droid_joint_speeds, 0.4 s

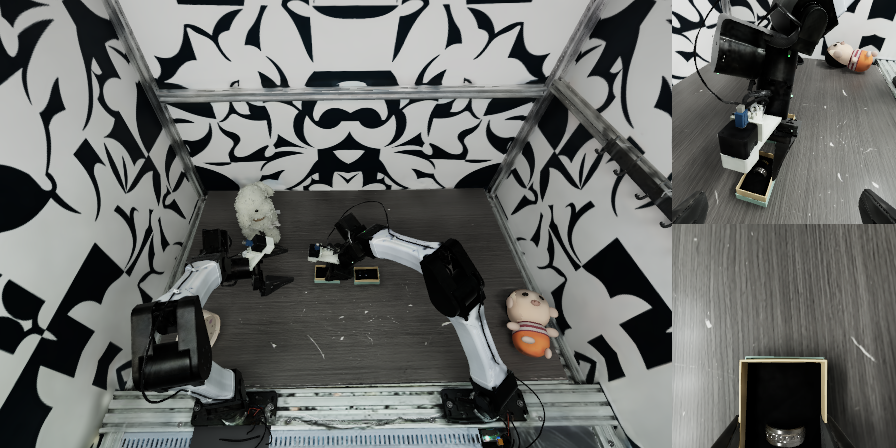R joints 39 132 100 -35 -25 -44, 369 77 30, 2 55 -83, 100 -3 0, 46. L joints 10 87 50 -28 76 64, 306 190 179, 23 -95 -23, -97 -24 2, 89. Camera -124 65 886, 63 -1 -78, -1 -100 0

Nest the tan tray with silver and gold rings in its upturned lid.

[-0.04, -0.05, -0.08, 0.02, -0.02, -0.05, 0.51, 0.00, 0.00, 0.00, 0.00, 0.00, 0.00, 0.00]
